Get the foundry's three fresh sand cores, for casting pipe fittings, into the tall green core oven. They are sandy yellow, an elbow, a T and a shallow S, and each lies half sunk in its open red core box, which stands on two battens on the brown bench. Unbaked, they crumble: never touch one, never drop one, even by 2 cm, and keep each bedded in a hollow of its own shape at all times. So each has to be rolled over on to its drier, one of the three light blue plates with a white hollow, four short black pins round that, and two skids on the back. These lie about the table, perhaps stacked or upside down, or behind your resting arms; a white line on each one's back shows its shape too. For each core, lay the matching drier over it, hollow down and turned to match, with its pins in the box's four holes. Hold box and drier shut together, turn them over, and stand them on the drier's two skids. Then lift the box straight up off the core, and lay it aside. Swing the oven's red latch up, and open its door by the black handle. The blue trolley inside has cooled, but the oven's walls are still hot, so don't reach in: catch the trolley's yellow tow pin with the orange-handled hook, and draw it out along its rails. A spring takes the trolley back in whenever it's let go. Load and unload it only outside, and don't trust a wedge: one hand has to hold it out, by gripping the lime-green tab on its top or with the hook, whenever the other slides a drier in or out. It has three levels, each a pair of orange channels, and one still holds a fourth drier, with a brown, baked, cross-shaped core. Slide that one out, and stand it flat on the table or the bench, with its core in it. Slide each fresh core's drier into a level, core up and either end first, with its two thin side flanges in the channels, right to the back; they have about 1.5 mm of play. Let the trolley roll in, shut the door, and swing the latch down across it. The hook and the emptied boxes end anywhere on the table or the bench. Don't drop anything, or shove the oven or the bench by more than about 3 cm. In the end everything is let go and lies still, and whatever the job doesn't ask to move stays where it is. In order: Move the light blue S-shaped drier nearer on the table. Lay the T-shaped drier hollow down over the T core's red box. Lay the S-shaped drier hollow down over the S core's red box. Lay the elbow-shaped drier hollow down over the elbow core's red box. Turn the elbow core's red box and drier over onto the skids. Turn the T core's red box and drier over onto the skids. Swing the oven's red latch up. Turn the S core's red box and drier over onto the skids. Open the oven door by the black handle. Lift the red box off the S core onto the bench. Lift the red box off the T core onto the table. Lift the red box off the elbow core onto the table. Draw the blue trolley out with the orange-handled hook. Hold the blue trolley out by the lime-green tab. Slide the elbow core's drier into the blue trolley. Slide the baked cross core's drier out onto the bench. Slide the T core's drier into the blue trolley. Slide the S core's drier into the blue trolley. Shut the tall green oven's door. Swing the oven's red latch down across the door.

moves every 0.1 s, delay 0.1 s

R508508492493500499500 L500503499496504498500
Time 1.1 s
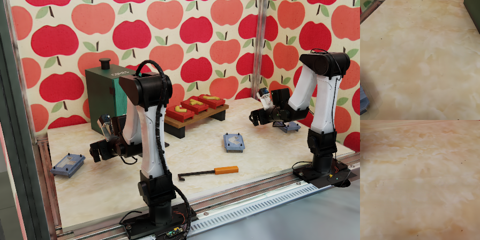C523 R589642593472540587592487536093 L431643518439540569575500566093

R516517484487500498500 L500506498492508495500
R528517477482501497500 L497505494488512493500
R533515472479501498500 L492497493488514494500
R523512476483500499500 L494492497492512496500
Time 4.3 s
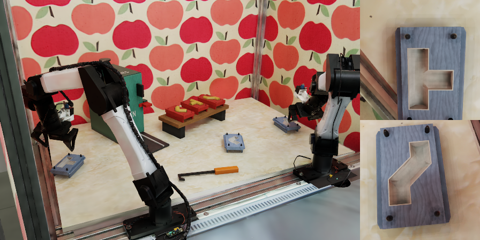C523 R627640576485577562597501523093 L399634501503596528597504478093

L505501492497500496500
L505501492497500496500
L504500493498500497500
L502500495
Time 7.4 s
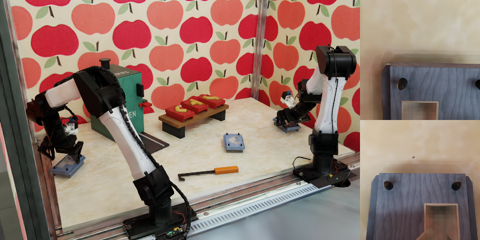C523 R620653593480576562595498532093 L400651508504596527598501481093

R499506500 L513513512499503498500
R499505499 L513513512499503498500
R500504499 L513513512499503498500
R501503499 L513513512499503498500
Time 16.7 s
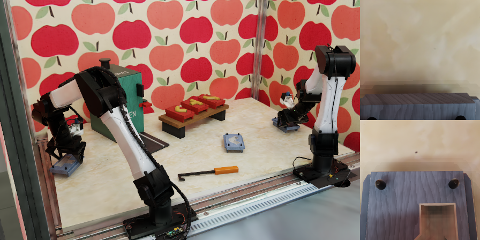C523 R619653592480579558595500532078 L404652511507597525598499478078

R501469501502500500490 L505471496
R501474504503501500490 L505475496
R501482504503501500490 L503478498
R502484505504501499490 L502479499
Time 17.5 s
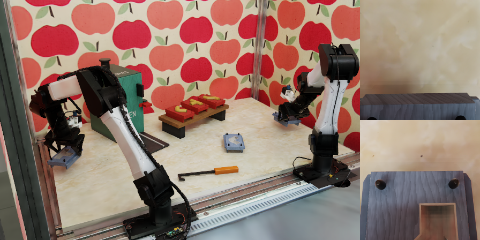C523 R619646591480580557595502532078 L403646511508597524598497478078

R502484508506501499490 L501484500
R502485507505501499490 L501484500
R502485507506501499490 L501485500
R502485507506501499490 L501485500
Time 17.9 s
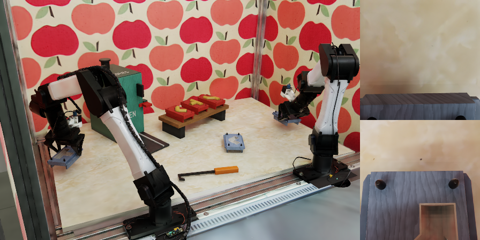C523 R619645592480580557595502532078 L404646511508597524598497478078

R502487507505501499490 L500486500
R502491507504501499490 L500491501
R502496505 L500497500
R502498503 L501502500
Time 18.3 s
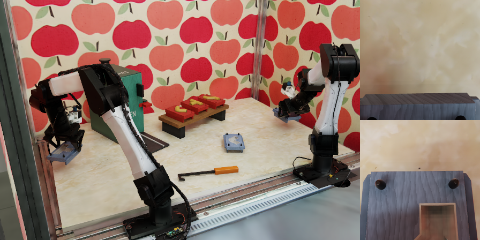C523 R619642593480578560595500532078 L403641511506596526598500478078

R502499502 L501503500
R502499502 L501503500
R502500501 L501503500
L501503500
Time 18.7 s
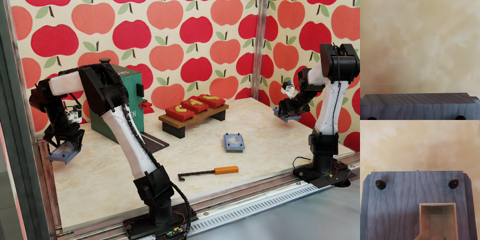C523 R619642593480577561595499532078 L403641511506596526598500478078

L501503500
L501503500
L501503500
L501503500
L501503500
L501503500
L501503500
L501503500
L501503500
L501503499
L501503499
L500502500
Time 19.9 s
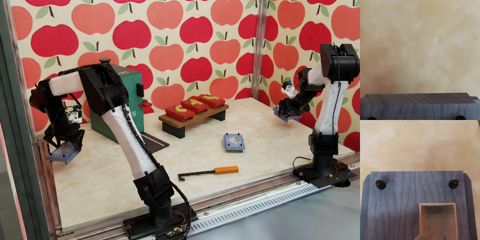C523 R620641594481577561595499531078 L404642511506596526598499478078

hold
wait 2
R493502492498500500490
R485502484497500499490
R476499477
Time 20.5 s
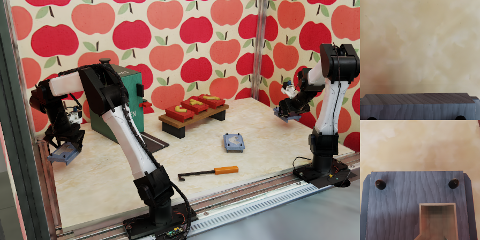C523 R619641593481577561595498531078 L404642511506596525598499478078

R467497472497500499490
R474499477497502499490
R476501477496503499490
R475503476496504499490
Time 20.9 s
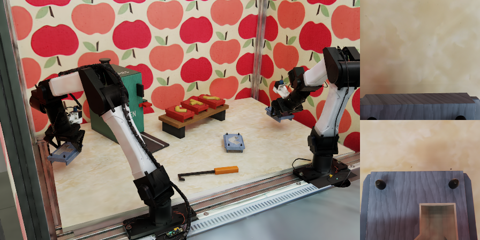C523 R608638587480576562594497535078 L404642511506596525598499478078

R470502473496504498490
R468502472497504499490
R470502474497505499490
R472504474497506498490
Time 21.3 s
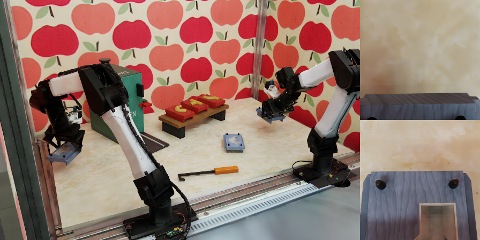C523 R596637579478576562593497537078 L404642511506596526598499478078

R484506482497506498490
R484504485498507498490
R481501486498506499490
R471499482499505498490
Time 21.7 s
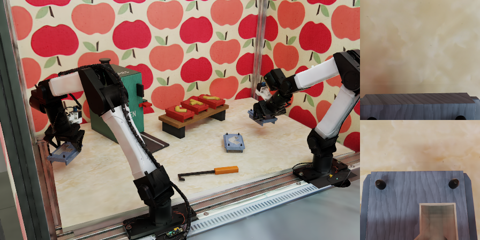C523 R586637573478576561593497537078 L404642511506596526598499478078

R476498487499504499490
R477497489500505499490
R475498488500506499490
R470499484500505498490
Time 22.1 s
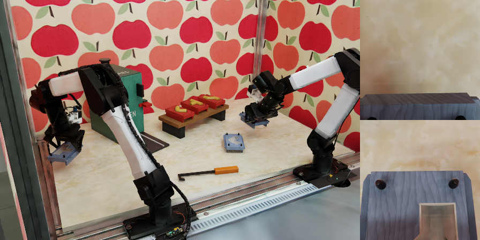C523 R577637568477577560592498539078 L404642511506596526598499478078

R475499487500504498490
R478498489501505498490
R476499487501506498490
R470499484501505498490
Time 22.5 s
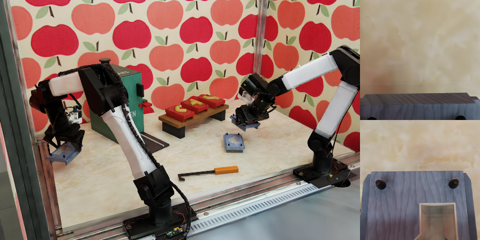C523 R566637561475577559592498540078 L404642511506596526598499478078

R476500487500504498490
R478500488501505498490
R477501486501505497490
R470501483502504496490
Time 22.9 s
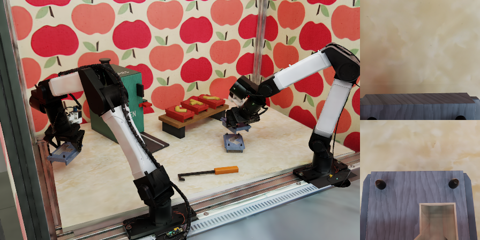C523 R555637555474577558591500541078 L404642511506596526598499478078

R477501486501503497490
R479502488502504497490
R478503487502505496490
R471504484502504495490
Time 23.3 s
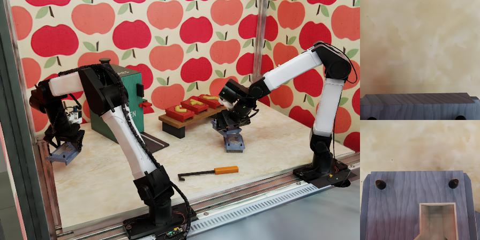C523 R545637548473577557591501542078 L404642511506596526598499478078

R477503486502503496490
R480503487503504496490
R480504487503504495490
R472506483503503495490
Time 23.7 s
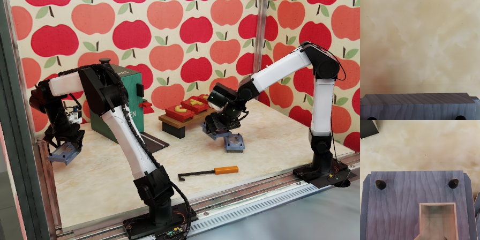C523 R535638543472578556590501543078 L404642511506596526598499478078

R479506486503502495490
R481508487503503495490
R480508487504503494490
R473510484504503495490
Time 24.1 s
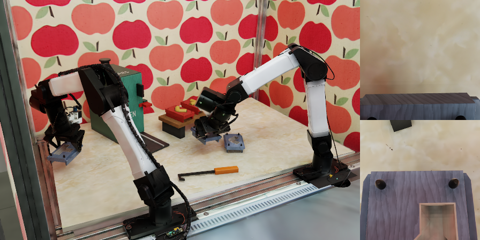C523 R524639536471578555590502544078 L404642511506596526598499478078

R480509486504502495490
R481510488504502496490
R480509489504503496490
R482508492504503497490
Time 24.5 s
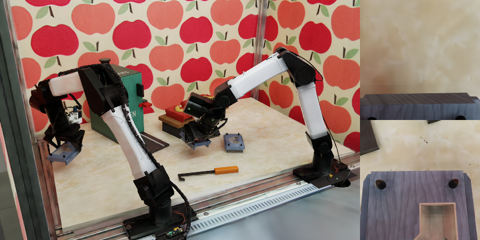C523 R513641530470578555589503545078 L404642511506596526598499478078

R484513491504502497490
R490516494504502497490
R491515497504503497490
R494517499504502498490
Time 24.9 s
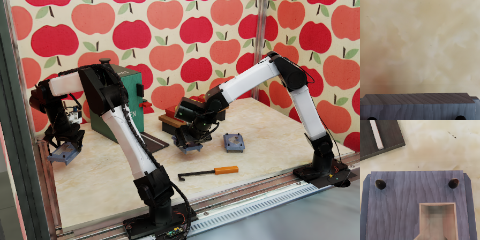C523 R507643527469578554589505545078 L404642511506596526598499478078

R495516500505502498490
R497515501505502498490
R498516502505502497490
R501516502505502497490
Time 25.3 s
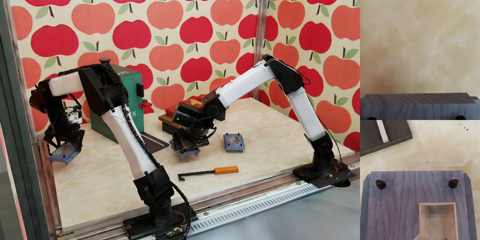C523 R505647525468578554589505545078 L404642511506596526598499478078

R502514503505502497490
R504514503505502496490
R506517504505502495490
R508517504505502494490
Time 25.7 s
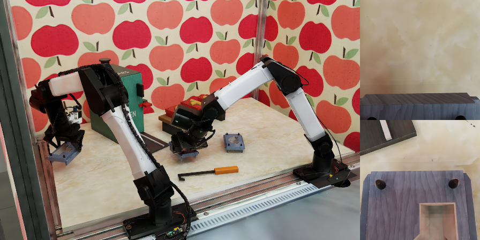C523 R503649525468578554589506545078 L404642511506596526598499478078

R508515504505502494490
R509513504505502495490
R509512504505502495490
R509512504505502495490
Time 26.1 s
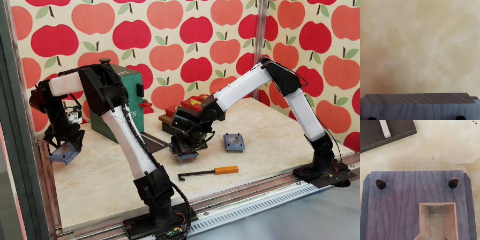C523 R503651525468578554589506545078 L404642511506596526598499478078

R508511504505502494490
R508510503504501495490
R507507502503501496490
R505502501502501497490
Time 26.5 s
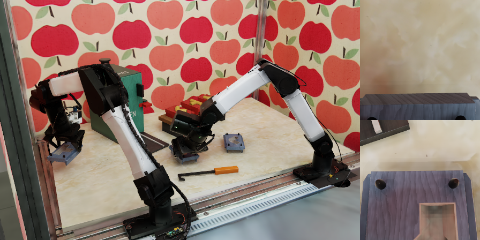C523 R504653525470577556590503544078 L404642511506596526598499478078

R503500501
hold
hold
R498498500
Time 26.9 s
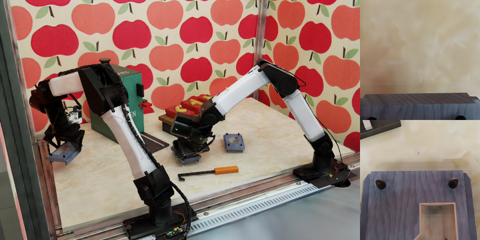C523 R506654526473577558590499543078 L404642511506596526598499478078

R497498499
R497498499
R497498500
R498499500
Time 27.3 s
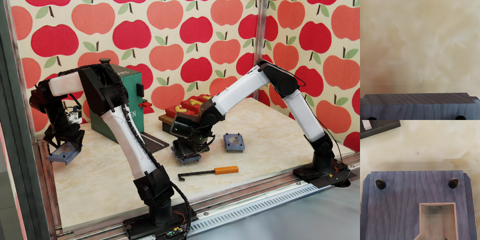C523 R506654526473577558590499543078 L404642511506596526598499478078

hold
hold
hold
R499501499499500501514 L504496507505499501490
R500503499 L509491515510497502490
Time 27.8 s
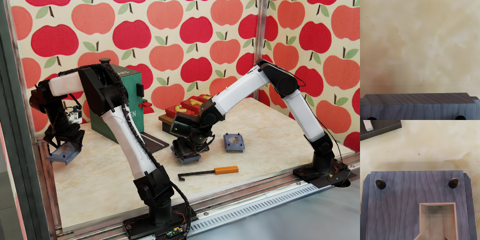C523 R506654526473577558590499543079 L404642511506596526598499478078

R499496499498500501512 L520486519515493502490
R499490498 L528477521518490501490
R501488497 L534465525521488501490
R505488496 L534461529523487501490
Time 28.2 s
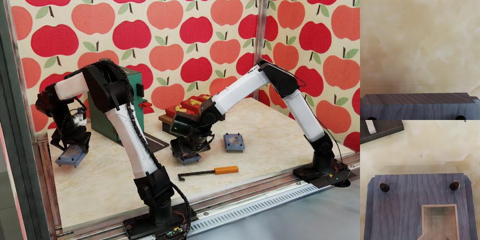C523 R505653526473577558590500543092 L411643513507594534599498484077

R508490496499499498500 L528467524520488500490
R509482492 L529472522519488497490
R510473489 L531474521519488494490
R509468489 L531476519517489494490
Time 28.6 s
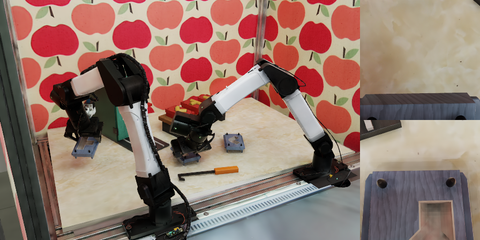C523 R506653525474577558590498543092 L420637518504588547600498494077

R510460489498500504500 L534472520519490492490
R512457489498501506500 L535470522520491492490
R513462491498501506500 L531472519518492492490
R512467495497502510500 L533472519518493491490
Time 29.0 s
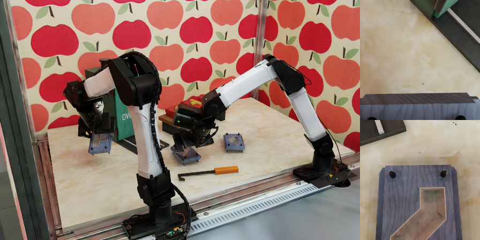C523 R507643521472577557590501543092 L433633522507580559599488504077

R513474501496503513500 L534471520519493489490
R512481503496503514500 L533473517517494489490
R511479504495503518500 L535471518517495488490
R510475503494503521500 L536469519518496486490
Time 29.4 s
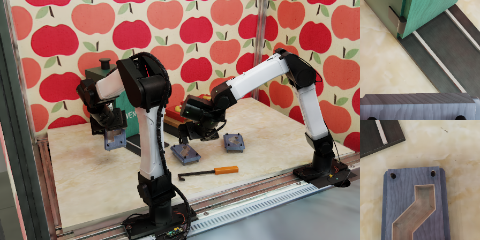C523 R511637521465575556590510542092 L444629526512572568597475508077

R509475503494503521500 L534472517516497487490
R508472504493503523500 L536471517516499485490
R508471504493503525500 L537469518516500484490
R508477503493502522500 L532471515515500486490
